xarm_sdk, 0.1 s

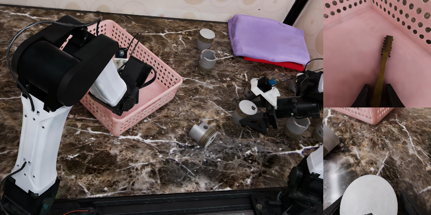R 284 -264 30, 32 75 -58, 93 -38 2, 71. L 379 108 17, 78 -1 -63, 0 -100 1, 26. Camera -251 195 703, 61 -23 -76, -13 -97 19
right.set_servo_cartesian([283.7, -264.5, 30.1, 178.1, -54.6, 69.4])
right.set_gripper_position(674)
left.set_servo_cartesian([378.7, 108.0, 17.4, 179.2, -51.3, 0.5])
left.set_gripper_position(245)

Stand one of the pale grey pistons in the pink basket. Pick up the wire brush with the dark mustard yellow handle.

right.set_servo_cartesian([279.3, -261.8, 22.2, 180.3, -54.7, 67.7])
right.set_gripper_position(669)
left.set_servo_cartesian([375.3, 116.1, 8.4, 181.3, -50.7, -0.3])
left.set_gripper_position(243)
